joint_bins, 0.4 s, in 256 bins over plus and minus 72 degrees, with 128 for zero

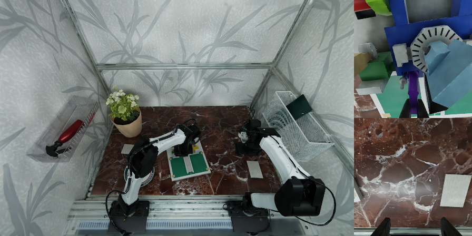R joints 0 76 64 -70 0 0, 243 -305 152, 13 0 -99, 0 -100 0, 60. L joints -46 119 94 -65 -3 -50, 273 25 73, 1 2 -100, 6 -100 -2, 7. Camera -125 54 902, 64 0 -77, 0 -100 -1

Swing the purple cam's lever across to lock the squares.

128 128 128 128 128 128 163 129 127 127 127 128 149 0
